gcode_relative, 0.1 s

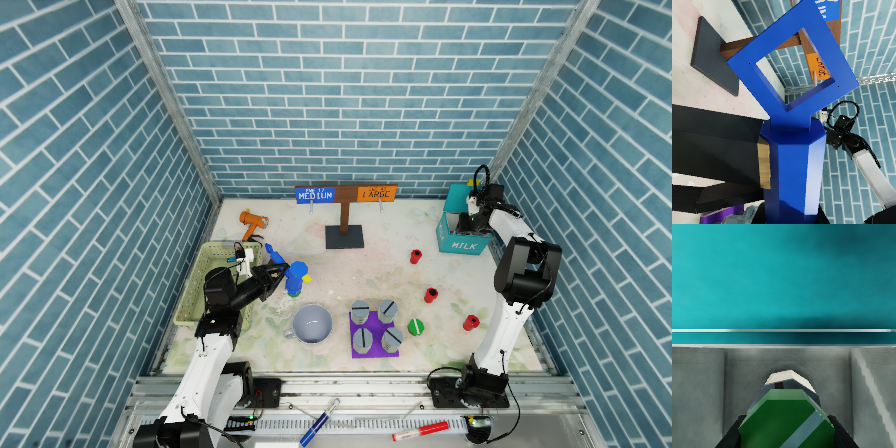R 519 -424 99, 50 -6 -86, -10 -99 1, 46. L 273 201 209, 70 -70 -17, -2 -26 97, 23. Camera -128 61 883, 64 -1 -77, 0 -100 1

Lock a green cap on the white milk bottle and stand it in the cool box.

T1 G91 G1 X0.0 Y0.0 Z0.0 A0.0 B0.0 C0.0 S67.7
T2 G91 G1 X0.0 Y0.0 Z0.0 A0.0 B0.0 C0.0 S0.0
